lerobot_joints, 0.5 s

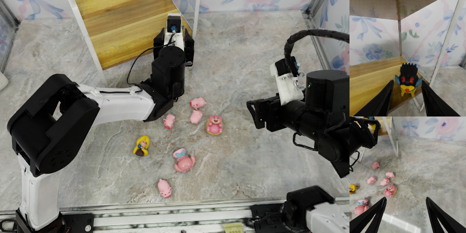R joints 11 43 38 -36 -6 0, 252 -238 173, 71 25 -66, 27 -96 -7, 78. L joints -47 121 73 48 -42 1, 469 -28 191, 100 -8 -2, -8 -100 -2, 59. Camera -41 -4 701, 45 -2 -89, -5 -100 0
{"right_j1.pos": 11.0, "right_j2.pos": 43.3, "right_j3.pos": 38.4, "right_j4.pos": -35.9, "right_j5.pos": -5.9, "right_j6.pos": 0.0, "right_grip.pos": 86, "left_j1.pos": -46.9, "left_j2.pos": 121.0, "left_j3.pos": 72.8, "left_j4.pos": 47.8, "left_j5.pos": -42.3, "left_j6.pos": 1.1, "left_grip.pos": 65}

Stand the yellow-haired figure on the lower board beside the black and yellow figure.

{"right_j1.pos": 33.8, "right_j2.pos": 62.5, "right_j3.pos": 48.9, "right_j4.pos": -41.7, "right_j5.pos": 10.5, "right_j6.pos": 33.2, "right_grip.pos": 72, "left_j1.pos": -50.5, "left_j2.pos": 100.0, "left_j3.pos": 51.6, "left_j4.pos": 41.8, "left_j5.pos": -41.6, "left_j6.pos": -4.5, "left_grip.pos": 65}
